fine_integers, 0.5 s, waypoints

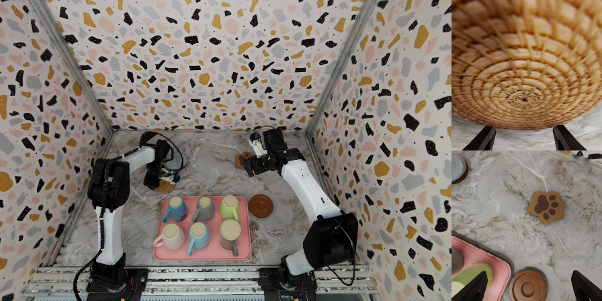R 372 -201 207, 52 24 -82, 42 -91 0, 91. L 402 264 14, 2 27 -96, -100 6 0, 61. Camera -137 -56 886, 65 -2 -76, -1 -100 2
37188,-20093,20694,-28092,-6168,-8885,9089,40243,26393,1419,-20134,21314,2720,6076

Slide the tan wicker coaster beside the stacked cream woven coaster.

37216,-20087,20713,-28096,-6146,-8888,9220,39043,19066,644,-21562,20707,2931,6190
